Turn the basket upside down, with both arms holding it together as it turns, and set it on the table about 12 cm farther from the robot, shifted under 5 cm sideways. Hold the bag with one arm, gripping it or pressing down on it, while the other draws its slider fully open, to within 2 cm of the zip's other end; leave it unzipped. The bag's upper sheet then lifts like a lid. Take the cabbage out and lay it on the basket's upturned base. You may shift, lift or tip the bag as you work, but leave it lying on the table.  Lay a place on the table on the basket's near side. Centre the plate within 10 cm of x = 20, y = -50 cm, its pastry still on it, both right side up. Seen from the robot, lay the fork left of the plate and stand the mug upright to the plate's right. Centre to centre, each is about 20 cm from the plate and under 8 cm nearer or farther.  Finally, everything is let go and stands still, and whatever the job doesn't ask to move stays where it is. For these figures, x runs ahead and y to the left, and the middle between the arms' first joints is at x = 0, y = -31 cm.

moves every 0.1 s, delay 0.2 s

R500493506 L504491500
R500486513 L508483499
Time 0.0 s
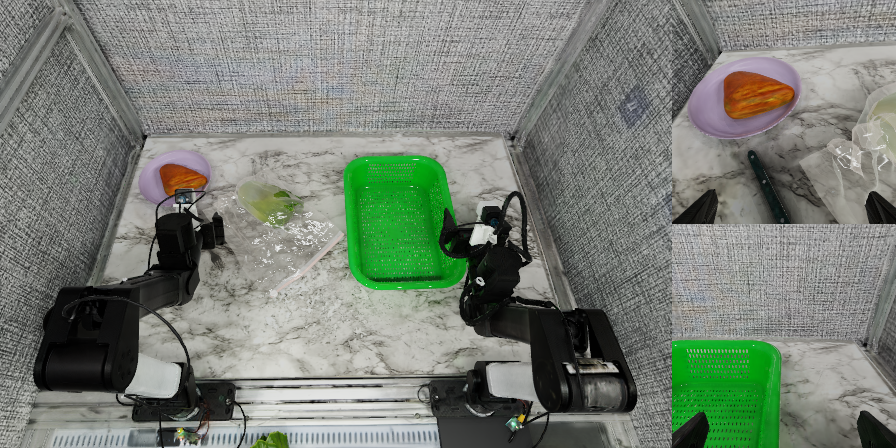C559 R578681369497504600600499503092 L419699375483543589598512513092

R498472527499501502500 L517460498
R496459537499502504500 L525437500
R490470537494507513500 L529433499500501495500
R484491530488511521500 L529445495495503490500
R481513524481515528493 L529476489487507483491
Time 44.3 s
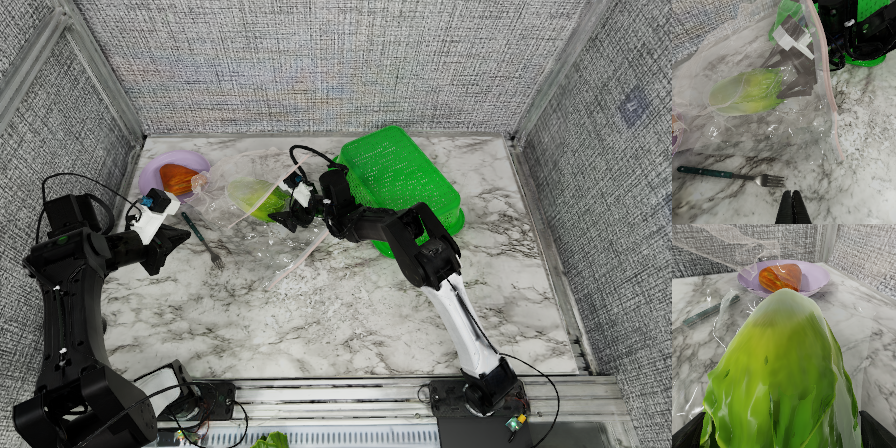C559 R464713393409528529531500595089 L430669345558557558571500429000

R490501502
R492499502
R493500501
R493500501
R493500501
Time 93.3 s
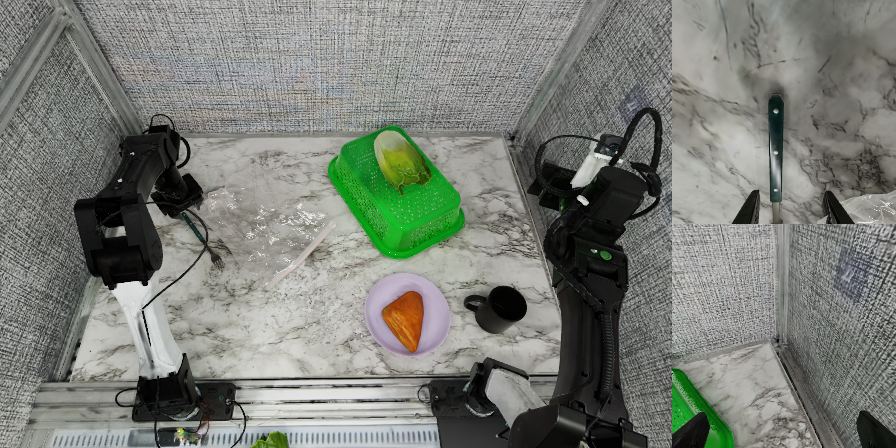C559 R613639365534528590594499465091 L411710382500600504577498564039

L497501491496500500500
L499500493497500500500
L501500496
hold
hold
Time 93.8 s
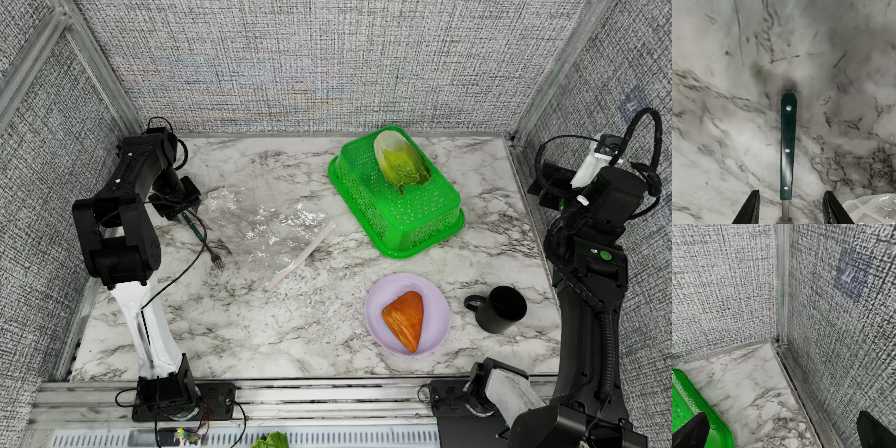C559 R613639365534528590594499465091 L410710380500600501577500563039

hold
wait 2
L501503499501500499500
L502505497502500497500
L505509494504500495491
L506507496508499493491
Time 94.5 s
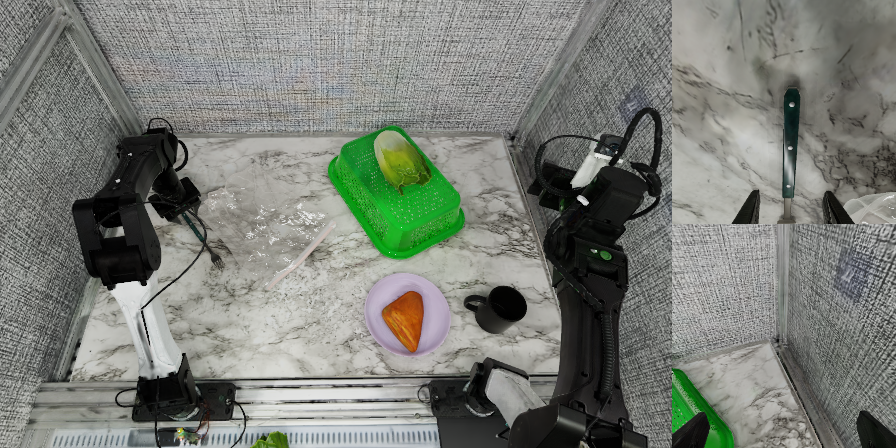C559 R613639365534528590594499465091 L410711379500600499577501563039

L506502501511499493492
L505495509513499494500
L504494515513500496500
L504496515511500497500
L503499513509500497500
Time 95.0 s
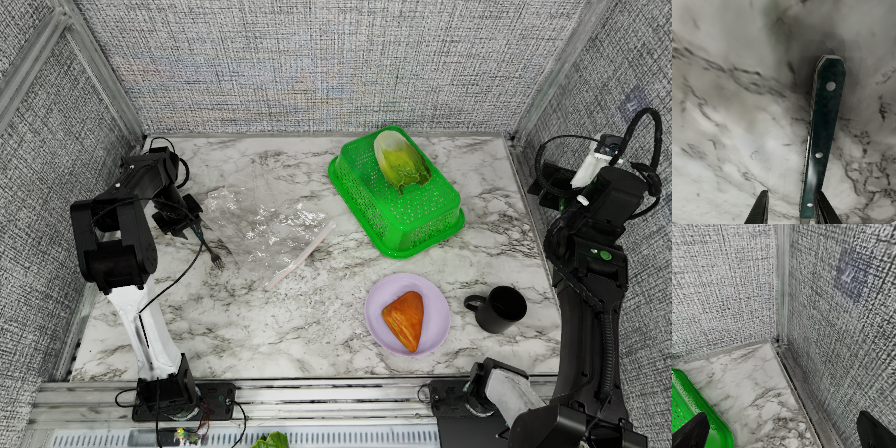C559 R613639365534528590594499465091 L411719373505600498577498564028

L502500511508500498500
L503502510507500498500
L503504510506500498500
L503503509505500498500
L502503509505500498500
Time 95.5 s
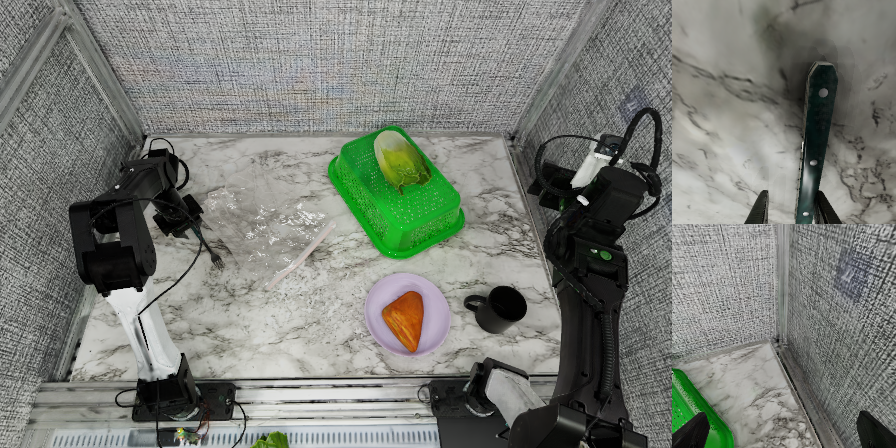C559 R613639365534528590594499465091 L411720373506600501577495564028

L503503509505500498500
L503503509505500498500
L503503509505500498500
L502503509505500498500
L502503509505500498500
L503503509505500498500
L502499507505500498500
L502494506505500498500
L502492506505500498500
L503490506504500498500
L504490507504500498506
L505490509505500498506
L504493510505500498500
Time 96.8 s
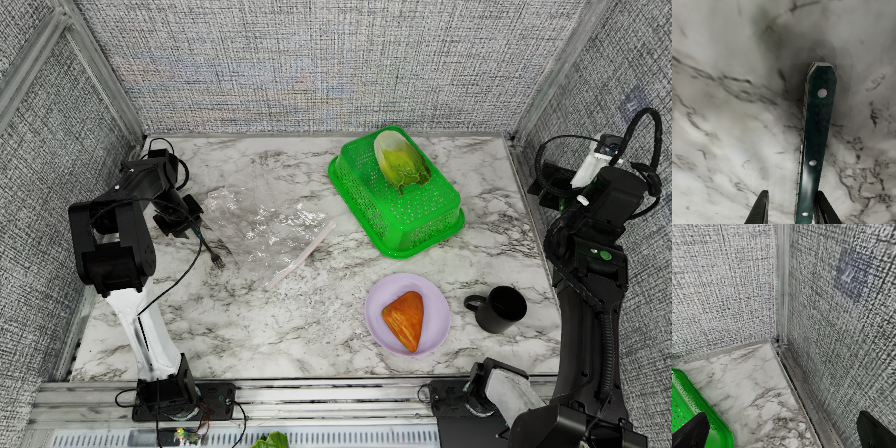C559 R613639365534528590594499465091 L411720373506600502577495564029

L504496510505500498500
L503498510505500498500
L503501509505500498500
L503502508504500498500
L503504506504500498500
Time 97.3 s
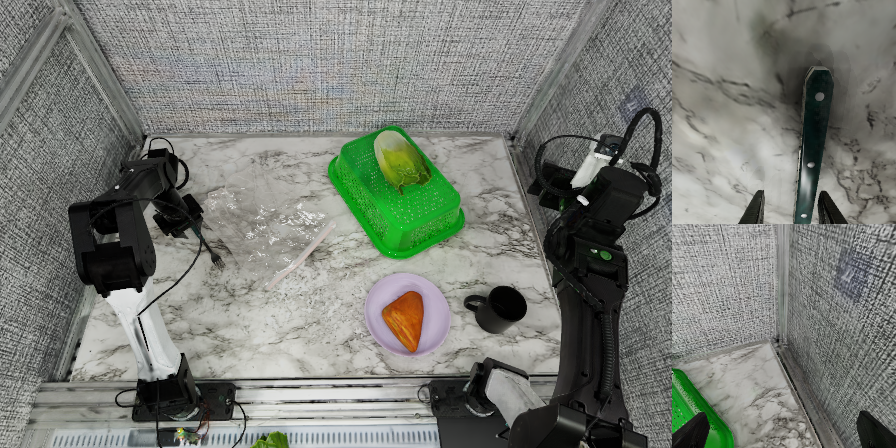C559 R613639365534528590594499465091 L411720374505600503577494564033

L503502506503500498500
L504502505503500497500
L504500506503500497500
L504500506503500498500
L504500505503500498500
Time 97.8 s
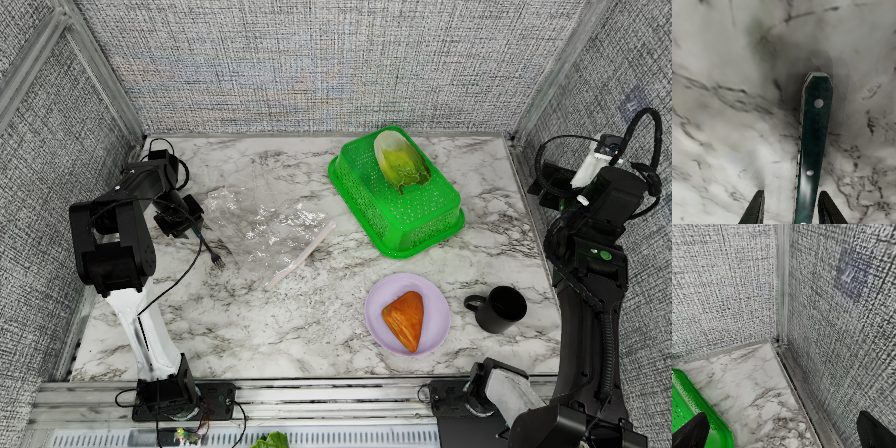C559 R613639365534528590594499465091 L411721375505600504577493564033

L504500505502500498500
L503500504502500498500
L502499503
L502499503
hold
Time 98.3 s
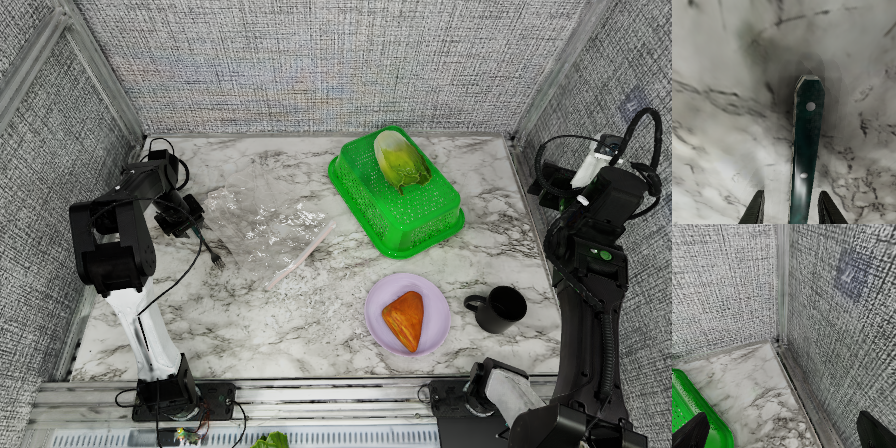C559 R613639365534528590594499465091 L412721375507600506577491564033

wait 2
L500500500
L500501500
L500501500500500500468
L500501500500500500468
L500501499500500500487
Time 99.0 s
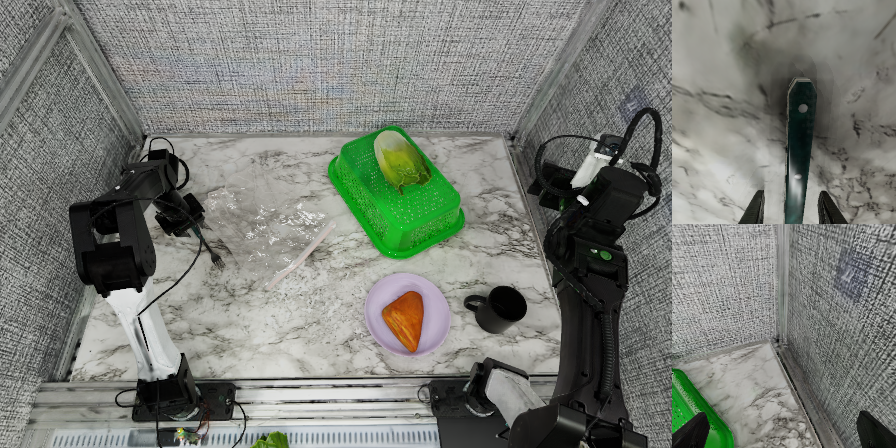C559 R613639365534528590594499465091 L412721376507600507576490564024

L500501499500500500490
L500501499500500500490
L500501499499500500490
L499495498
L498490497
L496476496
L494463494
L495451489500505500490
L495442485503509500490
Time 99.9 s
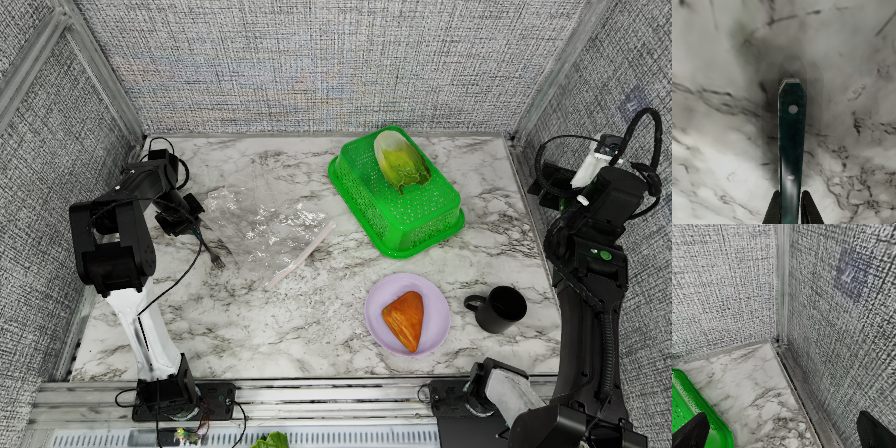C559 R613639365534528590594499465091 L412721375508600505576491564012

L499442469503522500490
L504446457503533500490
L510456444502542500490
L513464435499547500490
L515469439499550500490
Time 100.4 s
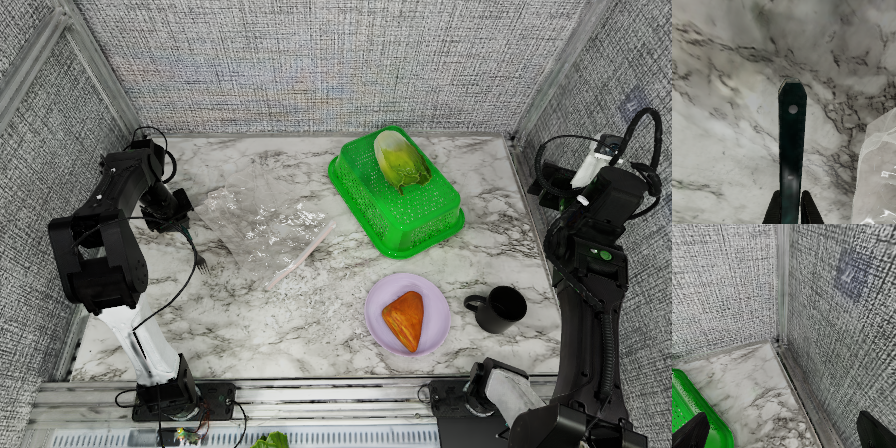C559 R613639365534528590594499465091 L412705367508600505588490547012

L516471445500552499490
L520477454501553499490
L525482460500553499490
L530488468500554500490
L532492474500553500490
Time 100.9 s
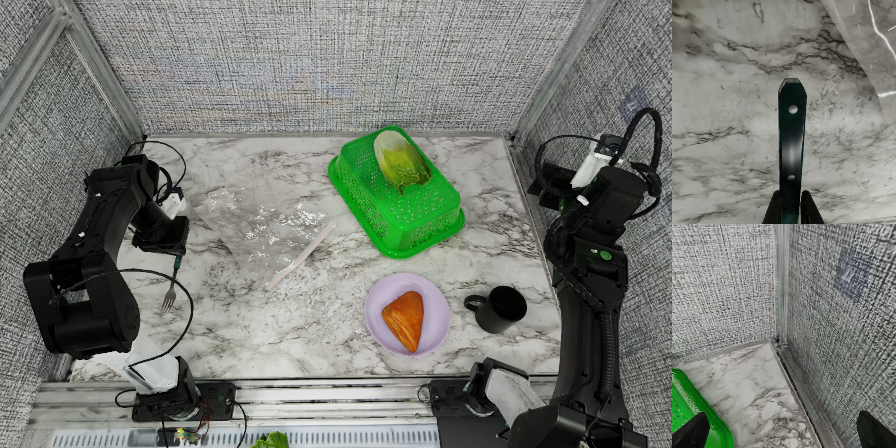C559 R613639365534528590594499465091 L418695346510600499599490492012

L531494478500552500490
L529494479501551500490
L528494480501550501490
L528494479501550501490
L528494480501550501490
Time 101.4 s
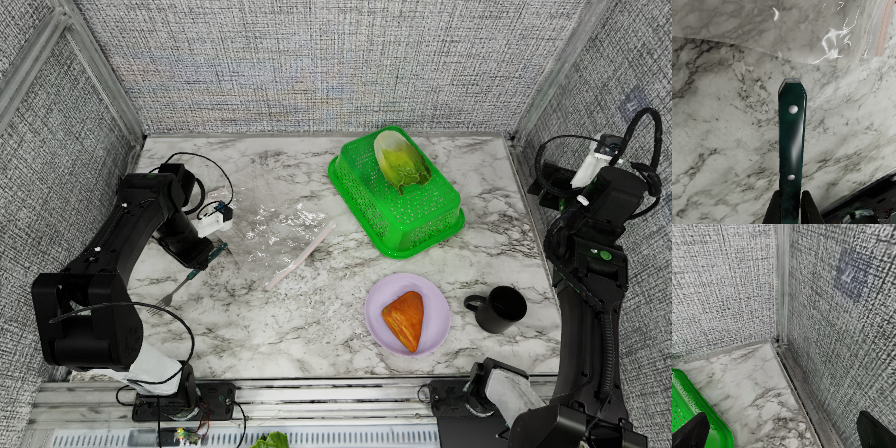C559 R613639365534528590594499465091 L432695339509599493574489433012

L528495480501550501490
L529496479501550501490
L531497479501550500490
L534499479501549500490
L535501481501549500490
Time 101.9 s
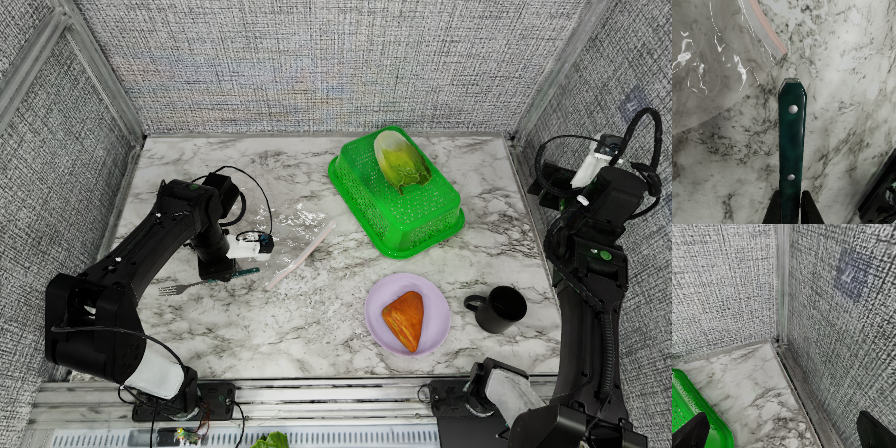C559 R613639365534528590594499465091 L446696332503599490520489403012

L539504482501548500490
L542507484501548500490
L545511485501548501490
L547513486501548500490
L550512488502547499490
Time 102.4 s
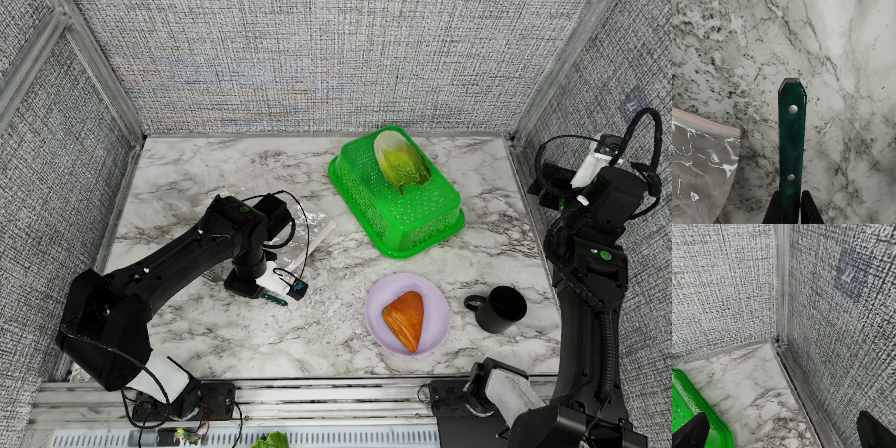C559 R613639365534528590594499465091 L464698324496599490458489410012

L553510491502547498490
L556509493503547497490
L557509493502548497490
L548512493502542498490
L539515495502536498490
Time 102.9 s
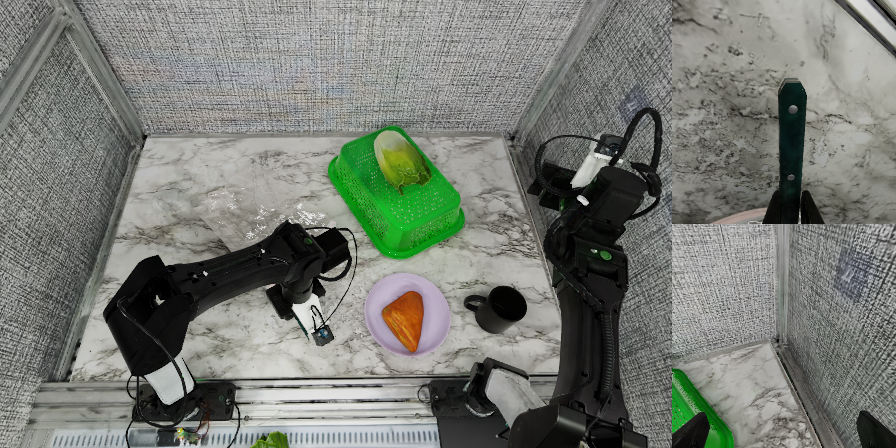C559 R613639365534528590594499465091 L485706316490599493414488451012

L523520499502523499490
L513523503502514499490
L507521505502507499490
L502521504501504500490
L501516502501503500490
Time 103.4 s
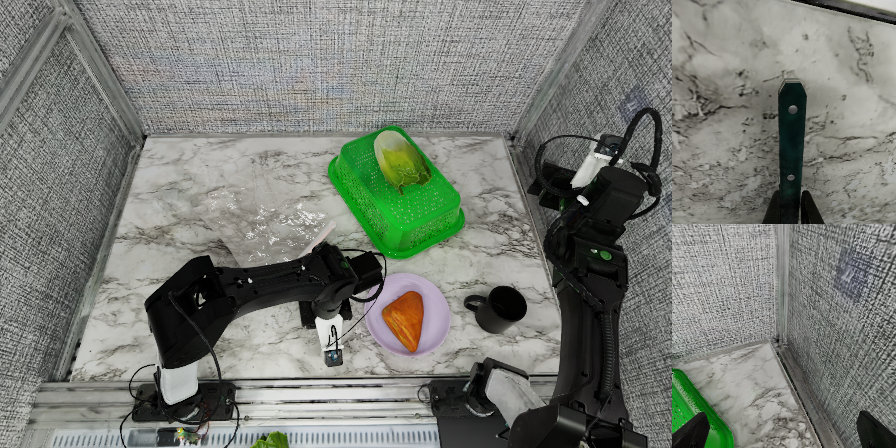C559 R613639365534528590594499465091 L497714314490599497402489484012

L501513502
L501509502
L500506501
L499504501
L498502500
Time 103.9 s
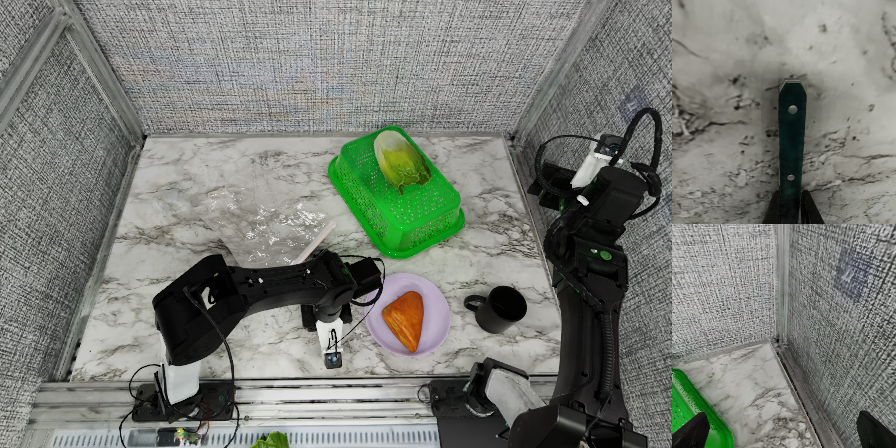C559 R613639365534528590594499465091 L498720314491600498402491485012

L497501500
L497501499
L496501499
L496500499
L497500499
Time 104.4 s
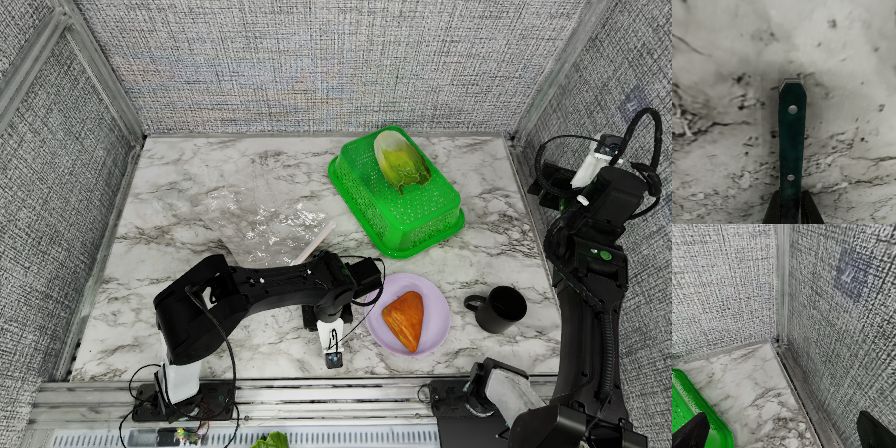C559 R613639365534528590594499465091 L498721315492600498401491486012

L497500499
L497500498
L498499499
hold
hold
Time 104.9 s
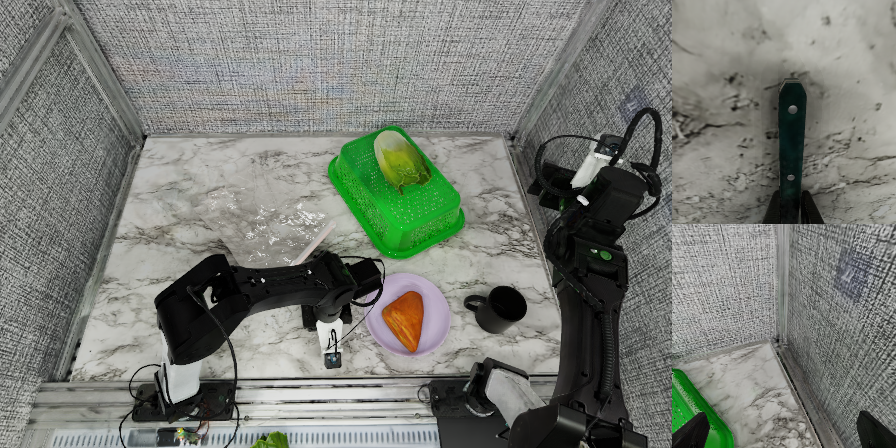C559 R613639365534528590594499465091 L497721315490600499401490487012

hold
hold
hold
hold
L501499500500500499528
L501499500500500499528
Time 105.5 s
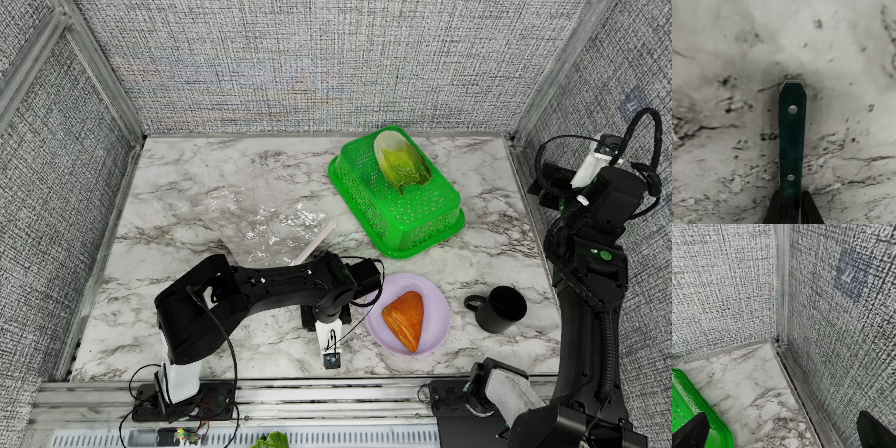C559 R613639365534528590594499465091 L497721315489599498401489487012

L501499500500500499522
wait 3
L501494500
L501488500
L501473500
L502458501
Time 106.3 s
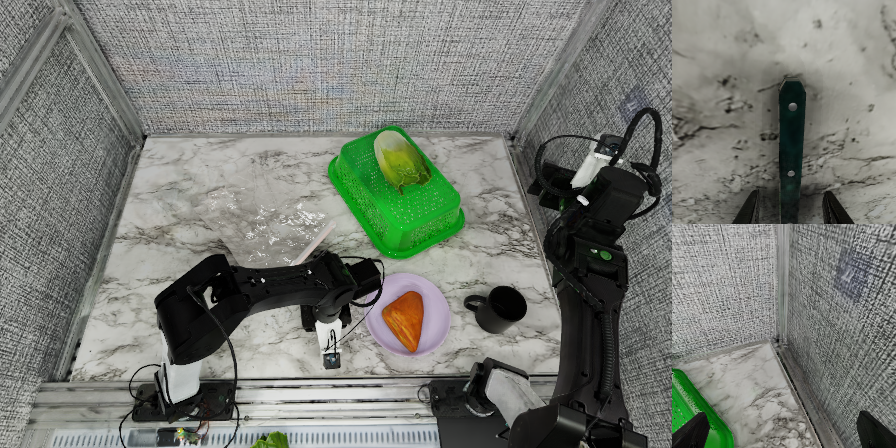C559 R613639365534528590594499465091 L497721314489599498401489487039

L493447507501495498500
L482443510501491498500
L459447516500483500500
L444452523499476501500
L441457524499474501500
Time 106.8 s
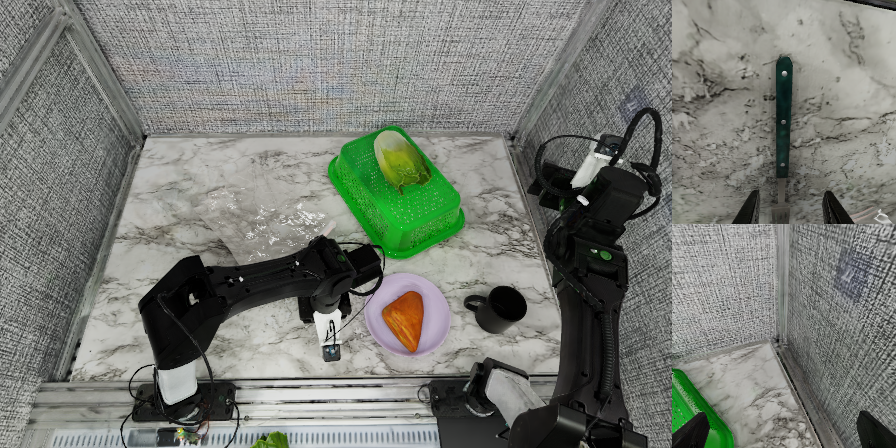C559 R613639365534528590594499465091 L495707317491600499402491483039

L444462521499475501500
L460471513499482501500
L474478508499487501500
L487486503500492500500
L494490500500495499500
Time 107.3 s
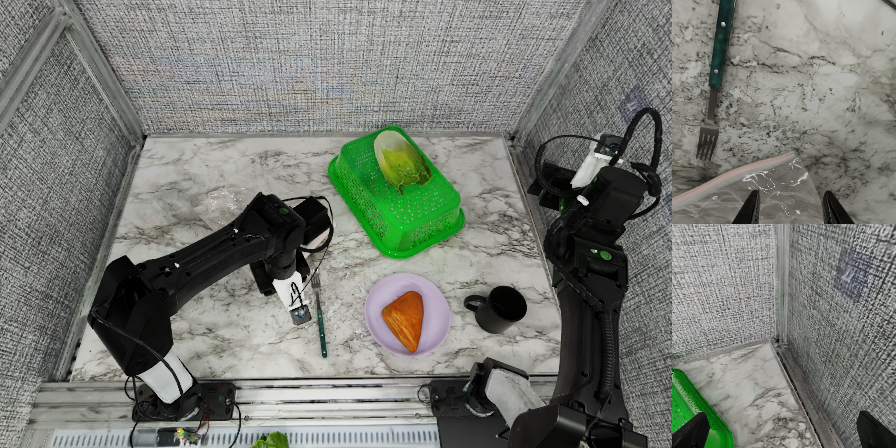C559 R613639365534528590594499465091 L474694326491599495411489456039

L498492500501496499500
L499492501501497499500
L499492501502497498500
L500492501502497498500
L500493502502497498500
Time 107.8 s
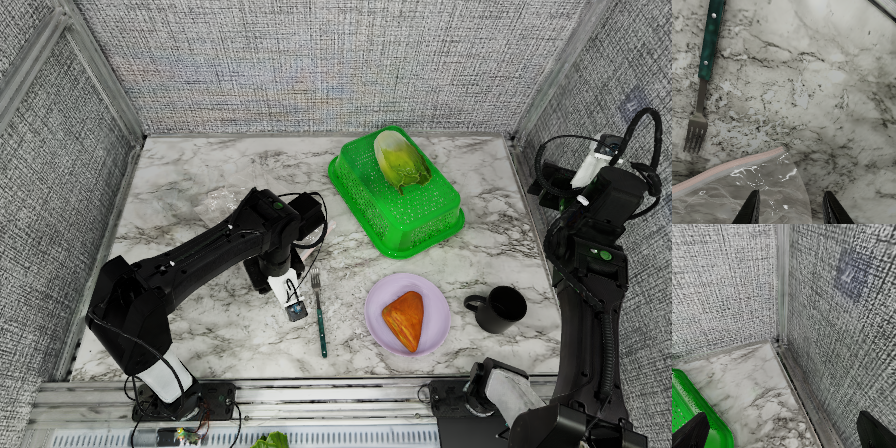C559 R613639365534528590594499465091 L472693326489599493412488454039

L500495501
L500498501
hold
hold
hold
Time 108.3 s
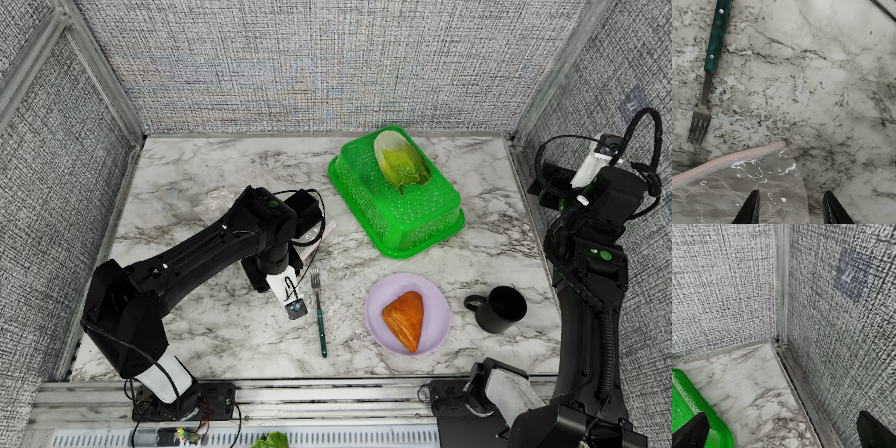C559 R613639365534528590594499465091 L472691327491599495413490451039

hold
hold
hold
hold
hold
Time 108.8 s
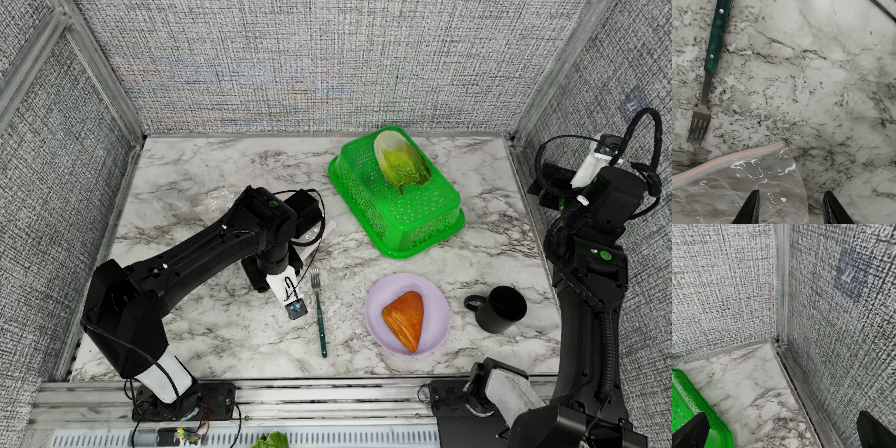C559 R613639365534528590594499465091 L472691327491599495414490451039

hold
hold
hold
hold
hold
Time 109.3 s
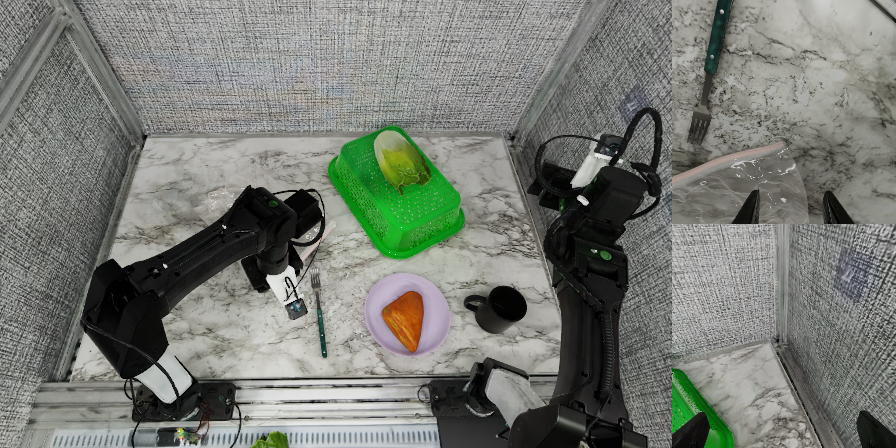C559 R613639365534528590594499465091 L472691327491599495414490451039

done
